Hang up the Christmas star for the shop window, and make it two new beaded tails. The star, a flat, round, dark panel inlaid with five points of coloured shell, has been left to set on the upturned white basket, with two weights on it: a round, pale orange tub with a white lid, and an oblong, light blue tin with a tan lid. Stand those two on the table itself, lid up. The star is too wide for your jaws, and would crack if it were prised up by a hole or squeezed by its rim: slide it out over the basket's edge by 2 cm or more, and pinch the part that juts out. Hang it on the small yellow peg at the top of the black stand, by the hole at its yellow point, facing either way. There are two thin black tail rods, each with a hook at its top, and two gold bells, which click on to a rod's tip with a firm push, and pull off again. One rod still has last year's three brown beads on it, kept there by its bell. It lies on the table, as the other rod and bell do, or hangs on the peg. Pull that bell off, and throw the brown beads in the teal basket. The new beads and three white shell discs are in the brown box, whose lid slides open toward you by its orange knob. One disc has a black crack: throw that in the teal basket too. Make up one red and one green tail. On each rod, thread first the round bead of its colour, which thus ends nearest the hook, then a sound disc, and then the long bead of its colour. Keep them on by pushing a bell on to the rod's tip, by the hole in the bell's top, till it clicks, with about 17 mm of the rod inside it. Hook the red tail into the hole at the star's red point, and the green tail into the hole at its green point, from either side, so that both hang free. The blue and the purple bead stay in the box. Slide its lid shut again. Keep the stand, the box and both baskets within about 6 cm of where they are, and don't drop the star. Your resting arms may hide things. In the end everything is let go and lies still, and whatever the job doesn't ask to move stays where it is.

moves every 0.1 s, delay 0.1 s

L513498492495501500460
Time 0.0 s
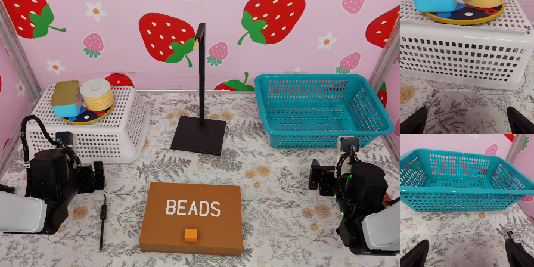C546 R587658376514531594599489488095 L426664378494550586600499508095

L525496484490501500460
L535492478486502500478
L523492484489499500500
L519496483486497500500
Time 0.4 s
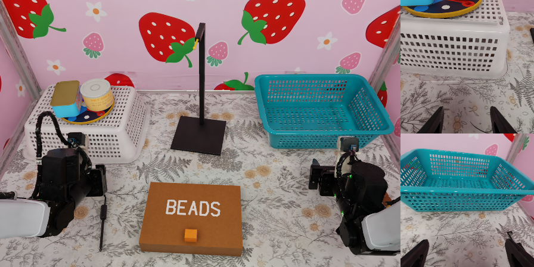C546 R587658376514531594599489488095 L436662374499556583600499502055

L521501477482497501500
L528498473480498501500
L519495480486498501500
L516496478485496501500
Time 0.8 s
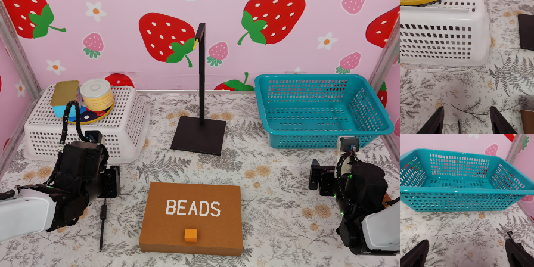C546 R587658376514531594599489488095 L446661369501567574600499500055

L518499474483496502500
L528494471482498502500
L519494479486497502500
L515498477484496503500
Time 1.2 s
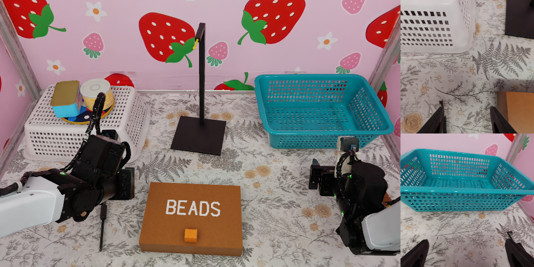C546 R587658376514531594599489488095 L456658363503576565600498498055

L516502473482496504500
L525499469480498504500
L517498476485498503500
L514499475484497503500
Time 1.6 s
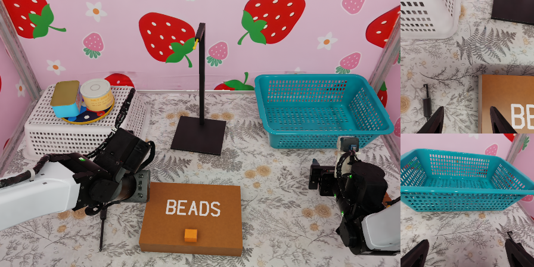C546 R587658376514531594599489488095 L465657357503584554600498497055

L516500471482497503500
L527497468480499503500
L520497474484499502500
L517498472483498503500
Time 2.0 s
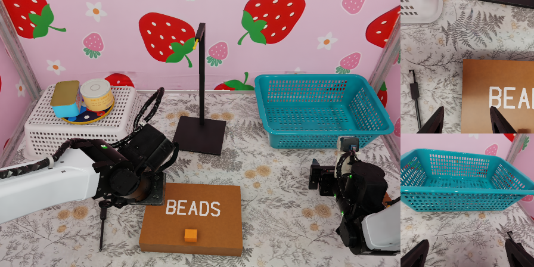C546 R587658376514531594599489488095 L474655351503590543600498496055

L517499469481498504500
L526496466479500504500
L518497472483500503500
L515497470482499504500
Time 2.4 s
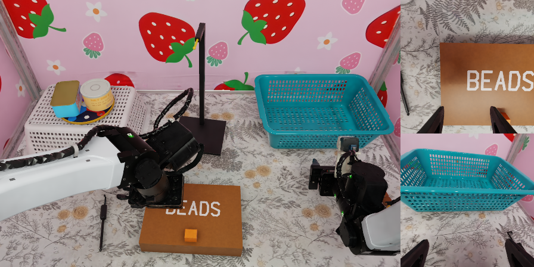C546 R587658376514531594599489488095 L484653345504595531600497495055

L516497467480499505500
L524496465479500505500
L526502463478501504500
L521508462478500505500
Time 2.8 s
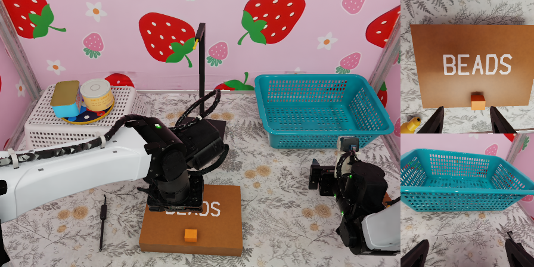C546 R587658376514531594599489488095 L494652339506598518600495493055

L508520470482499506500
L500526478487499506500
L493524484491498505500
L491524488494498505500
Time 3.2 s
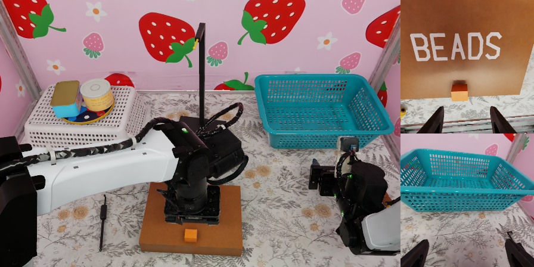C546 R587658376514531594599489488095 L500657333505600506600495493055

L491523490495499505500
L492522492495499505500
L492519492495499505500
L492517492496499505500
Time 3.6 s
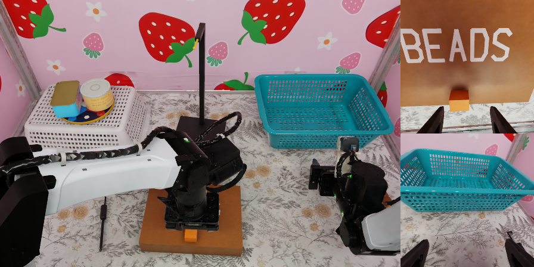C546 R587658376514531594599489488095 L500662333505600504600495493055

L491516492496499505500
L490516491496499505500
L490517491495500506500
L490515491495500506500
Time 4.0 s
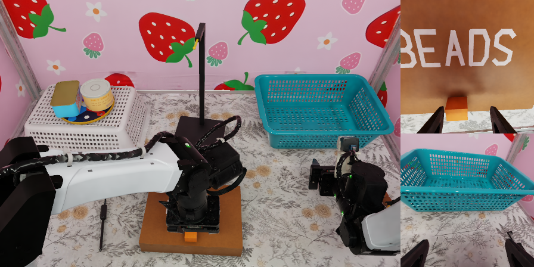C546 R587658376514531594599489488095 L500665333506600505600494494055

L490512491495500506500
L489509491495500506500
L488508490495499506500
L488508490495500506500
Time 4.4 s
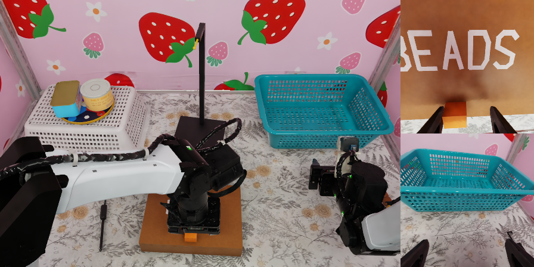C546 R587658376514531594599489488095 L501666333506600505600495494055

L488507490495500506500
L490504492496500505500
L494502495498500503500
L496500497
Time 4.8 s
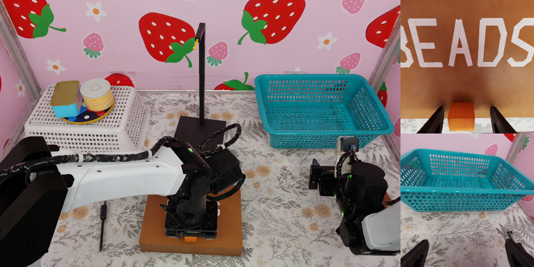C546 R587658376514531594599489488095 L498668331502600501600499494055

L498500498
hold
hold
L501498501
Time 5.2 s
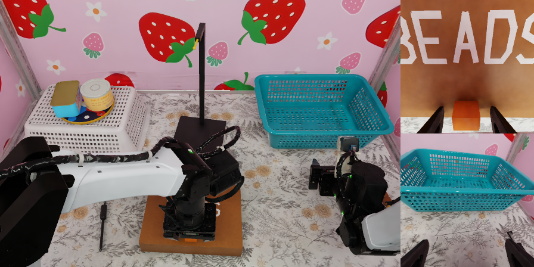C546 R587658376514531594599489488095 L497669330500600500600500494055

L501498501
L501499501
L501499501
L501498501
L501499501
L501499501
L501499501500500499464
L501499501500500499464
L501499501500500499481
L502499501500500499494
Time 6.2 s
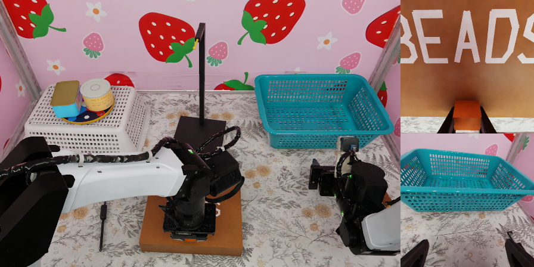C546 R587658376514531594599489488095 L497669330500600500600500494026

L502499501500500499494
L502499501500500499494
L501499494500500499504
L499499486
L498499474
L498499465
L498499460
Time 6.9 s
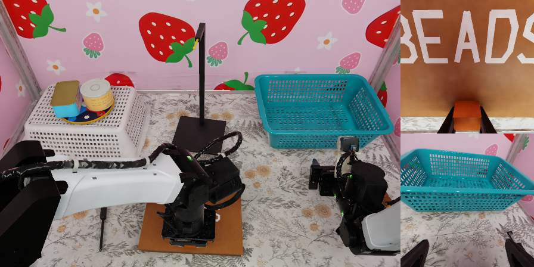C546 R587658376514531594599489488095 L497669326500600501600500494026

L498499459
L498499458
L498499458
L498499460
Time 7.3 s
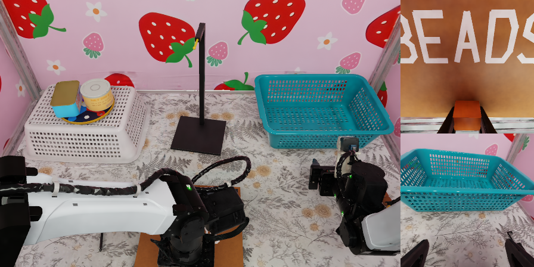C546 R587658376514531594599489488095 L496668312500600501600500494026

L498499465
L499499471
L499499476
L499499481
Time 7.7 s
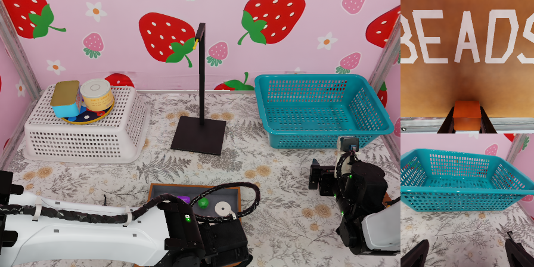C546 R587658376514531594599489488095 L495668301500600501600500494026

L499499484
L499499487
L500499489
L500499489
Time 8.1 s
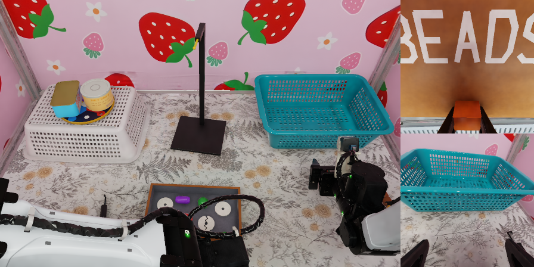C546 R587658376514531594599489488095 L495668296500600501600500494026

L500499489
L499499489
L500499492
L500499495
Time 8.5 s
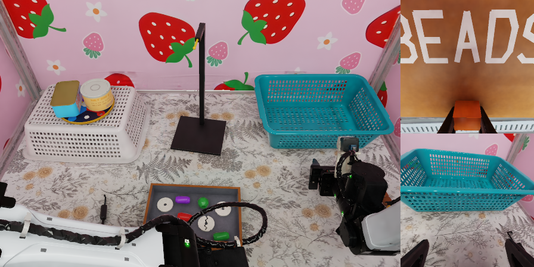C546 R587658376514531594599489488095 L495668293500600501600500494026

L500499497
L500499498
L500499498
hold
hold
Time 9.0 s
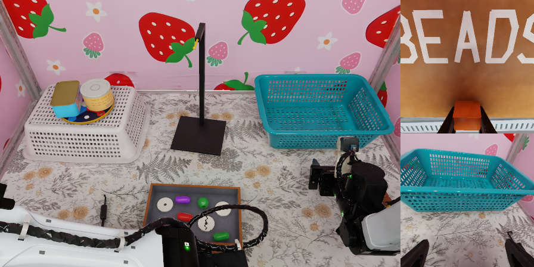C546 R587658376514531594599489488095 L495668292500600501600500494026

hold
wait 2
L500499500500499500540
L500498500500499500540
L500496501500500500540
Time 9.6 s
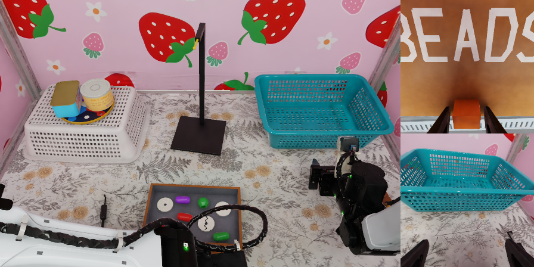C546 R587658376514531594599489488095 L495668292501600500600499494052

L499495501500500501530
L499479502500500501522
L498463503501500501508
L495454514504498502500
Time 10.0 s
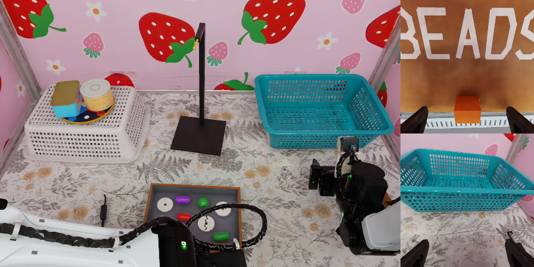C546 R587658376514531594599489488095 L495666292501600500600499494094

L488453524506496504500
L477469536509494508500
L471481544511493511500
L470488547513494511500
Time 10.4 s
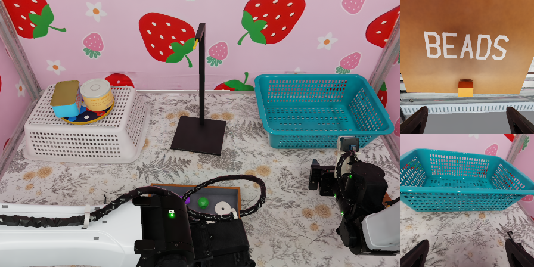C546 R587658376514531594599489488095 L494653298503600504600497500094

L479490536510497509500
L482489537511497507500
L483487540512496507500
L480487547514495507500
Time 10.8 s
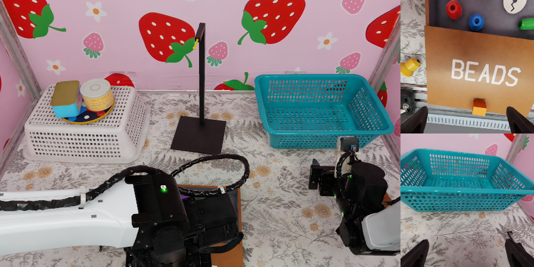C546 R587658376514531594599489488095 L488651308495599512600504508094

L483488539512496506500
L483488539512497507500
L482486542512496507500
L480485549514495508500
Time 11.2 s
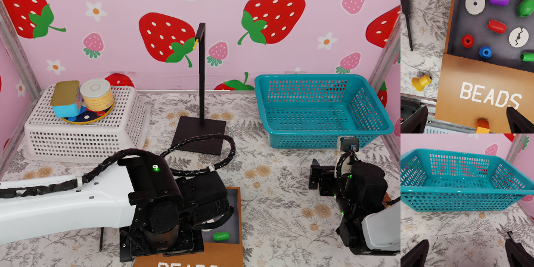C546 R587658376514531594599489488095 L483649319491597521599506515094

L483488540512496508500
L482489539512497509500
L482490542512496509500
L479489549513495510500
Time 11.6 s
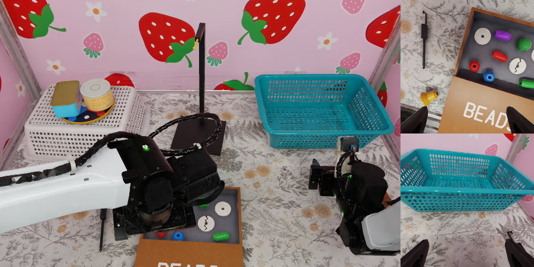C546 R587658376514531594599489488095 L479646330486595529597507523094

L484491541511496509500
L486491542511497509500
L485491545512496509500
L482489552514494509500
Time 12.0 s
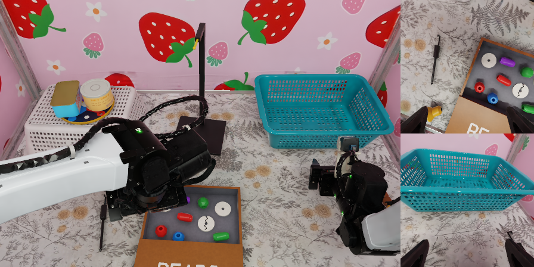C546 R587658376514531594599489488095 L474644340479591536595510530094

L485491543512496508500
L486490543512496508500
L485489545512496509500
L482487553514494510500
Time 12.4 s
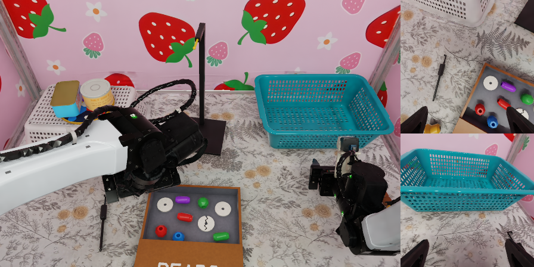C546 R587658376514531594599489488095 L469642351473586542592510538094

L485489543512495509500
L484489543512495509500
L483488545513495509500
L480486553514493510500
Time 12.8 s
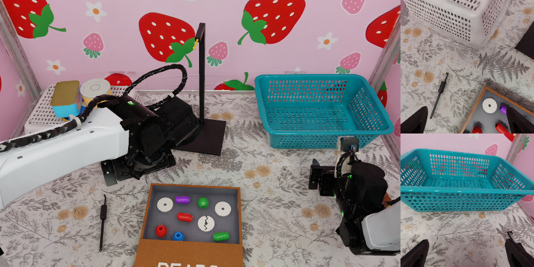C546 R587658376514531594599489488095 L465640361467581548589510545094

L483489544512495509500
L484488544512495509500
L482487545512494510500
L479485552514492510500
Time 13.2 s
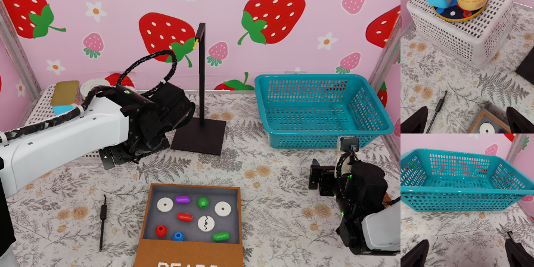C546 R587658376514531594599489488095 L460638372460575553585509551094

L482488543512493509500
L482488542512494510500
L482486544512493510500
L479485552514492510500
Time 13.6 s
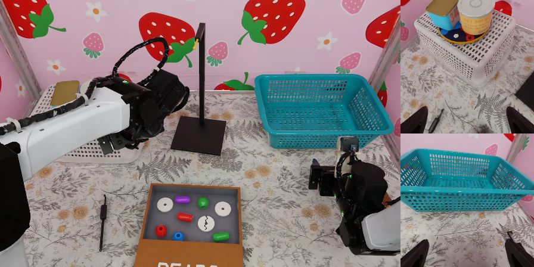C546 R587658376514531594599489488095 L456635383453568556581508558094

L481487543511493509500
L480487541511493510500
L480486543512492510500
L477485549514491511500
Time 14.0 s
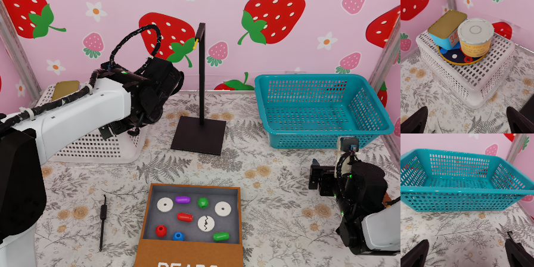C546 R587658376514531594599489488095 L452633394447561559577505563094

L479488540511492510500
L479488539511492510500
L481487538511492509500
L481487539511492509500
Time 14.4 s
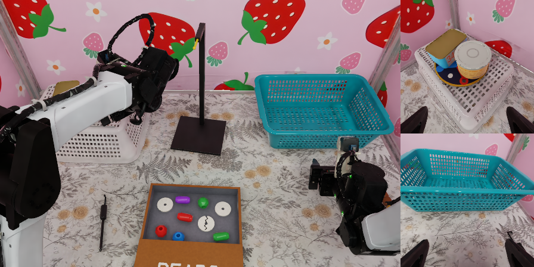C546 R587658376514531594599489488095 L447631405441553561573503569094

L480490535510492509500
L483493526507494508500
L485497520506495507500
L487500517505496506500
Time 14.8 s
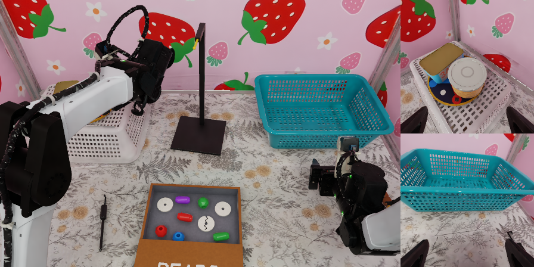C546 R587658376514531594599489488095 L444629413436547561569500572094

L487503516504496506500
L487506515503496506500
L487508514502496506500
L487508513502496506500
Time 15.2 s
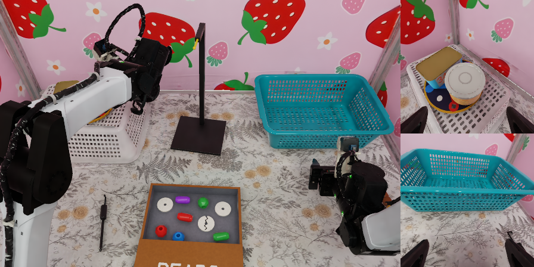C546 R587658376514531594599489488095 L442630416436545562569498573094

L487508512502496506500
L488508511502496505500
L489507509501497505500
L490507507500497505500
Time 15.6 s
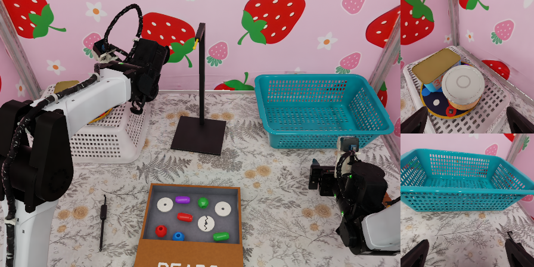C546 R587658376514531594599489488095 L441630418435543562568497573094

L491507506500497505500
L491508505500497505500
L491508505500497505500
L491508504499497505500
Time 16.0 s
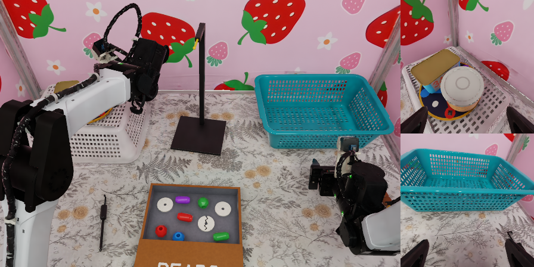C546 R587658376514531594599489488095 L441630419435543563568496573094

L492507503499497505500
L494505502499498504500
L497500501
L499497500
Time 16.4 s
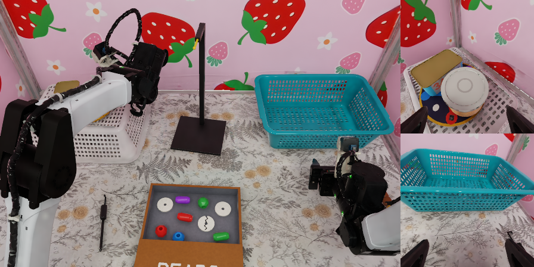C546 R587658376514531594599489488095 L439633420432541561567500575094

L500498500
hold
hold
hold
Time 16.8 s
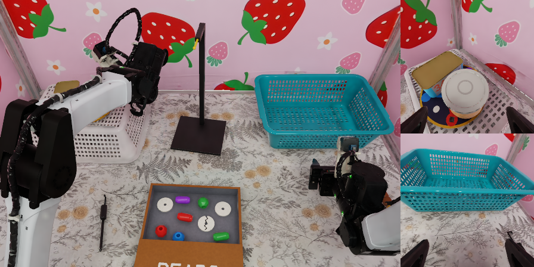C546 R587658376514531594599489488095 L439633420431540561566500575094

L496507502
L492515505
L488520507
L487521510
L490518513
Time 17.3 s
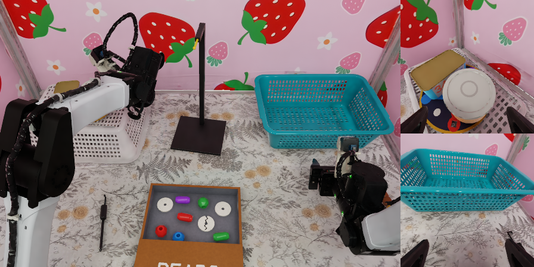C546 R587658376514531594599489488095 L435636420430539559565501576094

L492518515
L498513512500503498500
L498512511500503497500
L499511510500503497500
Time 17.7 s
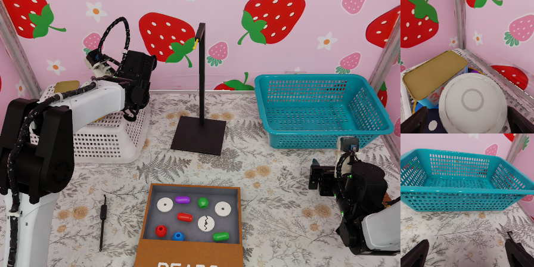C546 R587658376514531594599489488095 L431640423429538559564501577094

L498512510500503497500
L499512509499503498500
L500512508499503498500
L500511508499503498500
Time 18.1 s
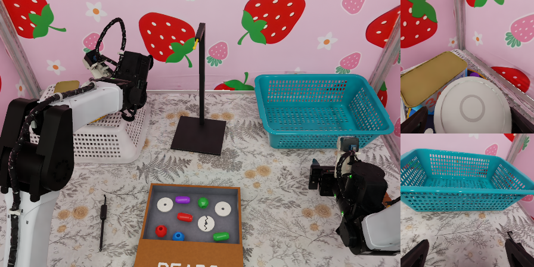C546 R587658376514531594599489488095 L429641425429538559564501577094

L500511509499503497500
L498512509499503497500
L500510508499503497500
L502506507500503497500
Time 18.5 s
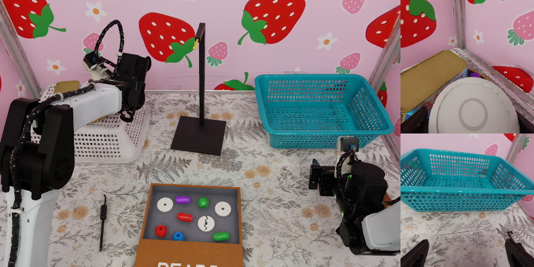C546 R587658376514531594599489488095 L428643426429539559564502577094

L504504506500503497500
L505504506500503497500
L505504506500503497500
L505504505500503498500
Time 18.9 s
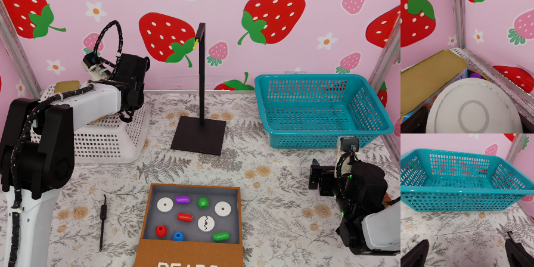C546 R587658376514531594599489488095 L427644426429539559564502577094

L504502505501502498500
L503499504
L502498503
L501498502
